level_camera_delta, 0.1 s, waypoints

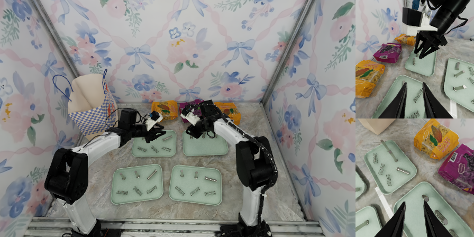R 37 756 558, -53 76 37, 61 3 79, 35. L -98 709 524, 84 44 33, 37 0 -93, 30. Camera 878, -3 76 64, 100 3 0

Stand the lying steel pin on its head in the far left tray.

R473485473510494517501 L499530507487496520501
